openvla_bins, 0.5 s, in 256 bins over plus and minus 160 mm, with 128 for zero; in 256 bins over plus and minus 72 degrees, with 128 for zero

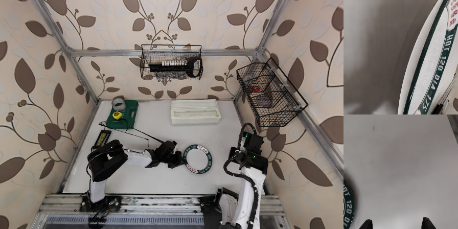R 328 206 741, 18 18 97, 94 27 -22, 41. L 76 279 863, 80 34 50, 60 -55 -58, 3. Camera 881, -1 -62 -78

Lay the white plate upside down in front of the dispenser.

128 128 128 128 128 128 114 125 102 104 145 147 119 0
